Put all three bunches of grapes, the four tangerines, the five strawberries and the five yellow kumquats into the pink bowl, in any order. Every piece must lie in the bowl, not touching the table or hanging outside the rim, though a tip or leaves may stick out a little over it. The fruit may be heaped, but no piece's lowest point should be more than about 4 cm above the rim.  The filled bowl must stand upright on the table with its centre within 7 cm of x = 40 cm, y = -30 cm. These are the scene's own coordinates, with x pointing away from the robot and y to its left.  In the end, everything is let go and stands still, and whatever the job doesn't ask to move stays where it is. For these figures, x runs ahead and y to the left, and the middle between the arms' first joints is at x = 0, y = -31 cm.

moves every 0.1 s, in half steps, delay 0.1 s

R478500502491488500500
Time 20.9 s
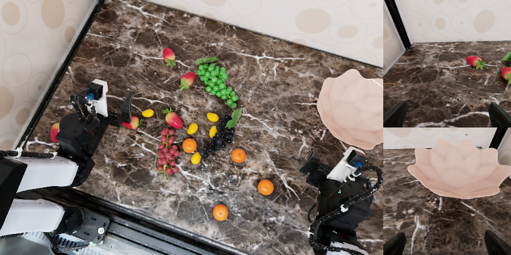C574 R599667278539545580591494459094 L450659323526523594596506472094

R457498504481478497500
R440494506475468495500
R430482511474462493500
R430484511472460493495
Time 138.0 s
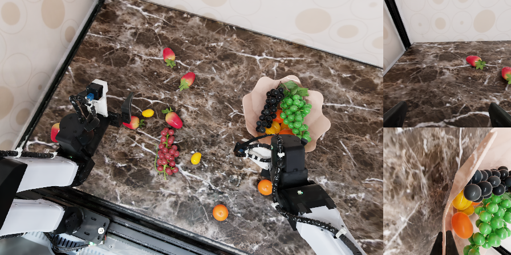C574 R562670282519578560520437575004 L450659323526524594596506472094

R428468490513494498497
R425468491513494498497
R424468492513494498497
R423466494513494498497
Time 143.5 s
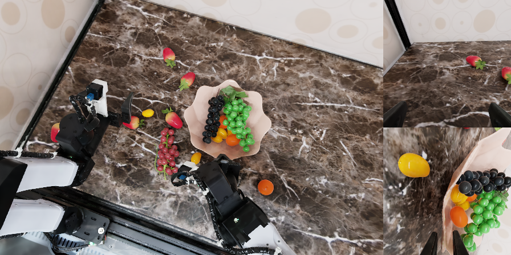C574 R525669273505573568505432573019 L450659323526524594596506472094

R513464432485516503500
R515488435474524511500
R514500442469530519510
R509504439466532525510
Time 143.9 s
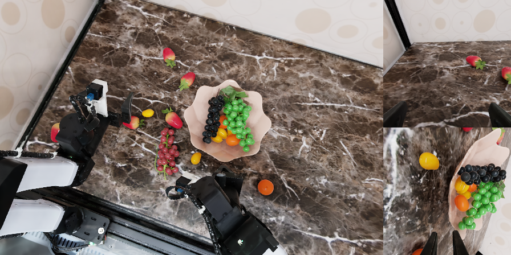C574 R526664264507577563510437577021 L450659323526524594596506472094

R504504436464532528517
R499502436463532530512
R497502435462532532518
R498502433462532532512
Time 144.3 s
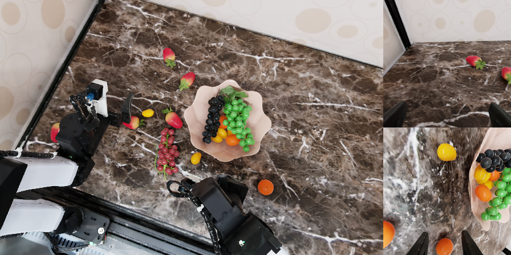C574 R526666256506587549528452583043 L450659323526524594596506472094

R498500433462532532517
R496498434462532532511
R497494452472526526506
R497494455473524524500
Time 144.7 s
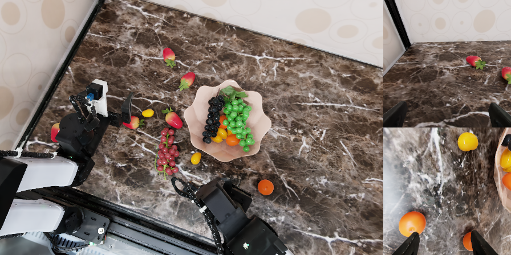C574 R525667247499594533545471584062 L450659323526524594596506472094

R496494457474522522500
R499496456475522520500
R500496463481516514500
R501496466482514513500
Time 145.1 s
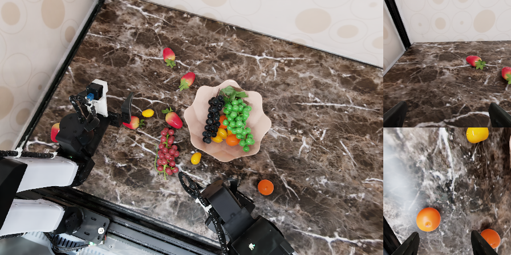C574 R524667242493597525555483582062 L450659323526524594596506472094

R503500465482514513500
R506500464480514512500
R507502463480514512500
R506502460480514512500
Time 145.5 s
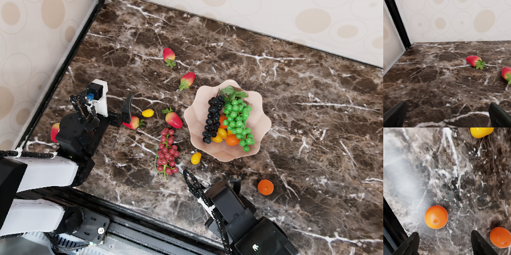C574 R524667240489597520560491579062 L450659323526524594596506472094

R506502464482512508500
R505500471485508506500
R505498478489506503500
R506498481490504501500
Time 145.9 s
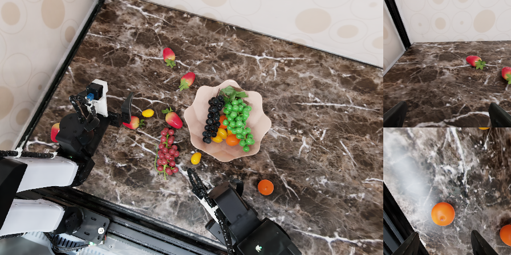C574 R524667238486598516564496577062 L450659323526524594596506472094

R508498482492504502500
R507498483492502502500
R506498485493502501500
R504500489
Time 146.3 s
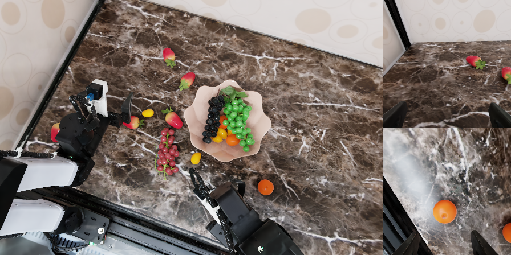C574 R524667236485598514565499576062 L450659323526524594596506472094

R502500492
hold
hold
hold
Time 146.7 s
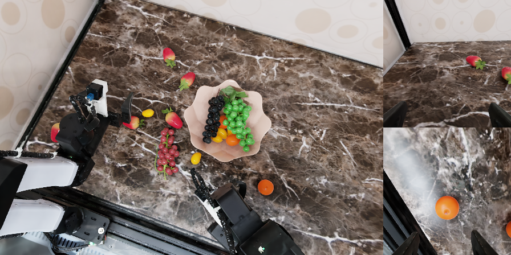C574 R525667235486598512565500576062 L450659323526524594596506472094

hold
R498498503
R498498503
hold
R498498503
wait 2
R497520505
R495542509
R495564509
R496582507
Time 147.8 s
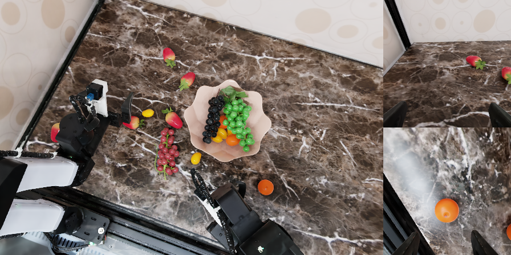C574 R524669236485598513565500576062 L450659323526524594596506472094

R494578510
R492568514502502501500
R491552516
R493544512
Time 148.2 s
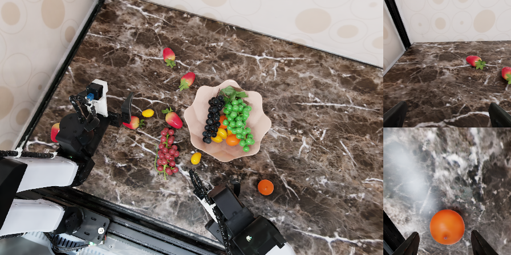C574 R524680236486598511565500576062 L450659323526524594596506472094

R498530508502502501495
R500522504500502500495
R503518502500502500494
R505518498498502499494
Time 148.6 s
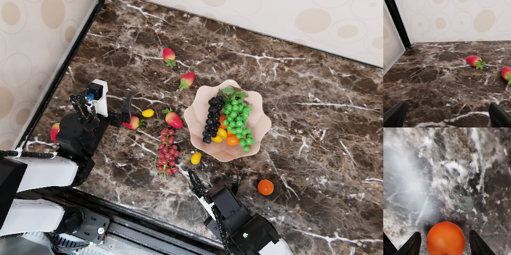C574 R523682237485598513565500576057 L450659323526524594596506472094

R506518497497502498494
R507516495497502498494
R505514496497502498494
R505510496498500499494
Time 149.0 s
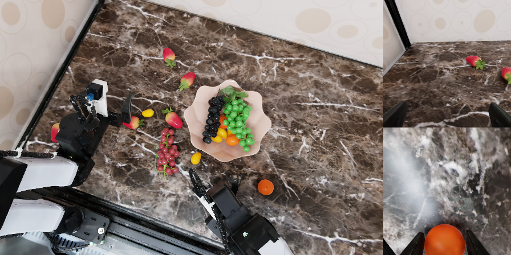C574 R523684237485598513566500576049 L450659323526524594596506472094

R501504498498500499494
R500502500500500500494
R500500500500500500494
R500500500500500500494
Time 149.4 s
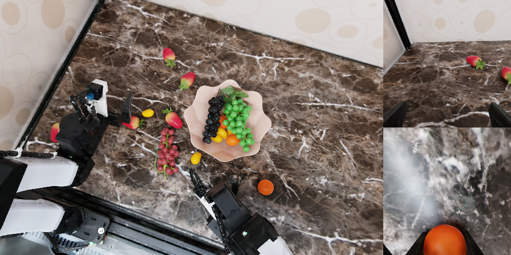C574 R523685237485598513566500575041 L450659323526524594596506472094

R500500500500500500494
R500500500500500500495
R500500500500500500495
R501478498500500500507
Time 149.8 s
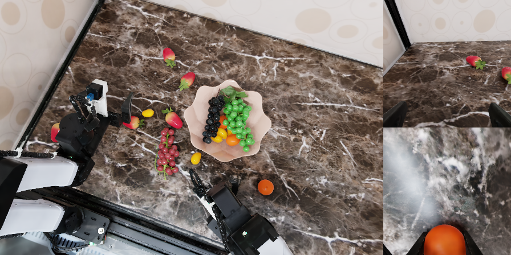C574 R523685237485598513566500575040 L450659323526524594596506472094

R504456497
R506424494
R505394496
R504412497
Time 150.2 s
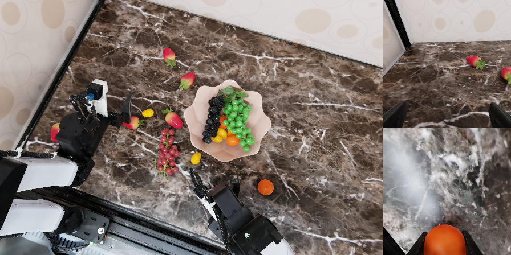C574 R524677237485598513566500575040 L450659323526524594596506472094

R507448492
R511482488496500495500
R509490489
R503488495
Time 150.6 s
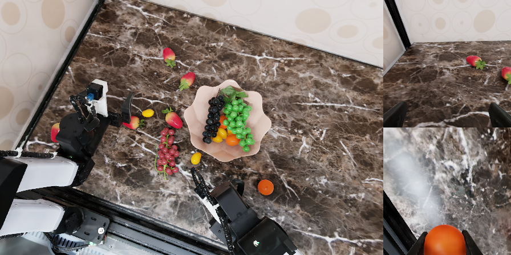C574 R524672236485598513566500575040 L450659323526524594596506472094

R500488500
R498488503
R497488505
R497490505
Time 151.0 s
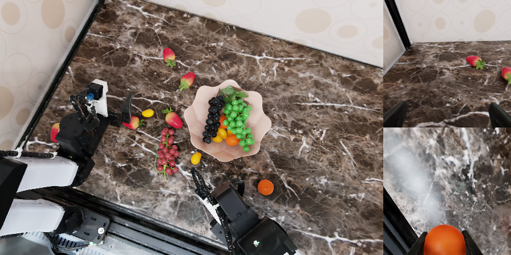C574 R525672236486598511566500575040 L450659323526524594596506472094

R499494502
R499496502
hold
hold
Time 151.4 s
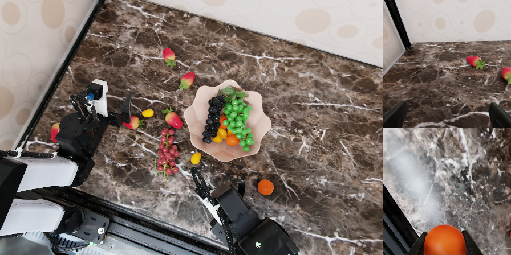C574 R524671236485598512566500575040 L450659323526524594596506472094

hold
R501486523501496498500
R500472546504494497500
R502464567506492497500
R505474569504488493500
R512486566501486489500
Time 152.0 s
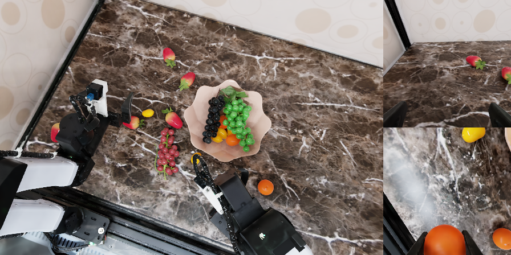C574 R523664245484597517566498575040 L450659323526524594596506472094

R511490568502484488500
R510494572502484488500
R511496575503484486500
R512504577505484487500
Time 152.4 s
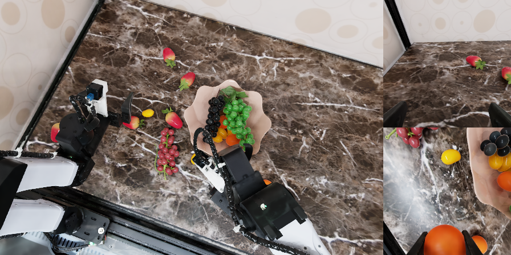C574 R524660257485597520562493578040 L450659323526524594596506472094

R510508577505484487500
R510514577504484489500
R510518581504484489500
R510524581504484489500
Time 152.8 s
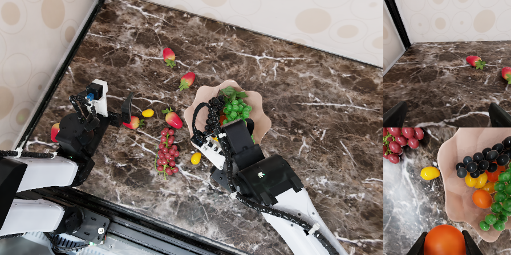C574 R524658272488596524557487581040 L450659323526524594596506472094

R510530581504484489500
R508540576504486489500
R506546567505488491500
R505544553505490491500
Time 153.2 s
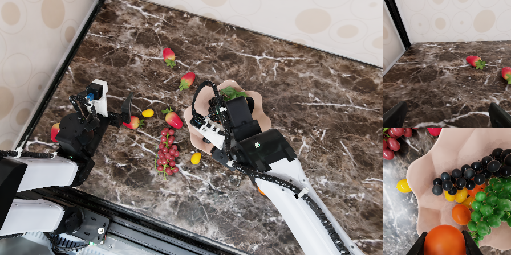C574 R525661282490596526552483584040 L450659323526524594596506472094

R504544543504490493500
R503542536505492496500
R502542533505494496500
R503540527504496497500
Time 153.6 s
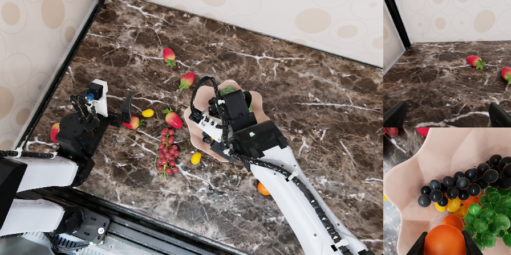C574 R526665288491596527549481585040 L450659323526524594596506472094

R504540523
R504540518
R504542514
R504546509
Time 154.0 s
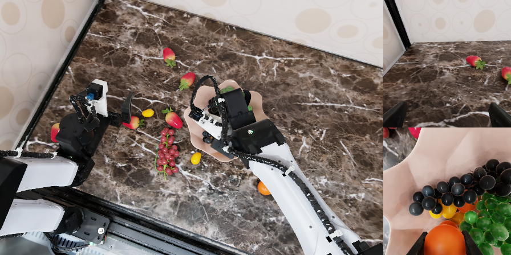C574 R525667290490595529548479585040 L450659323526524594596506472094

R506548506
R508546502497498496517
R507542499496498495517
R507538499496498495511
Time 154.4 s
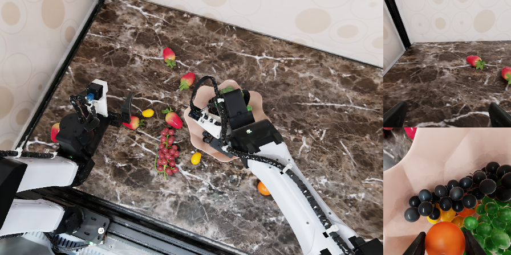C574 R525669291490595530548478585051 L450659323526524594596506472094

R507536499496498495500
R507534499496498495500
R507534499496498495500
R507532499
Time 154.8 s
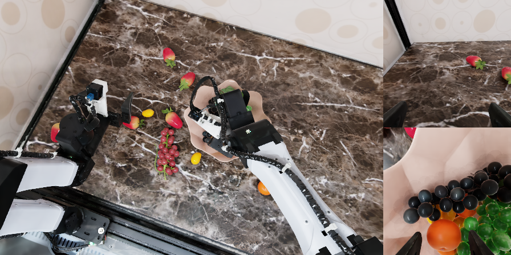C574 R525670292490595530547478585056 L450659323526524594596506472094

R509524496
R507516495
R506506497
R505500498
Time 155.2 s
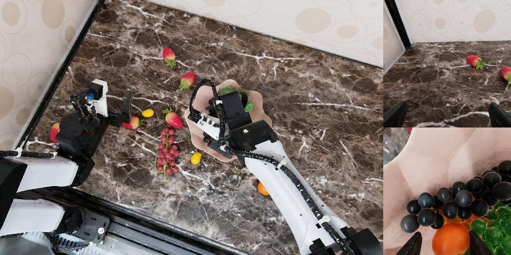C574 R525673291491595528546479586056 L450659323526524594596506472094

R505500498
R504500497
hold
hold
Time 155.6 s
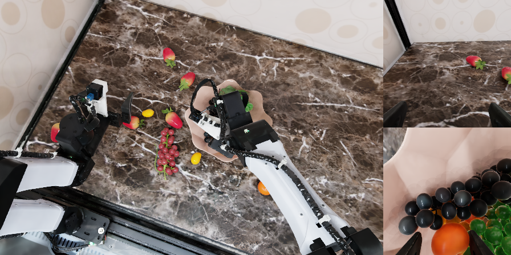C574 R526674292492596528546479586056 L450659323526524594596506472094

hold
R503474495499502502500
R504450493499504502500
R511426483498510503500
R516404479500518504500
R527402467502528508500
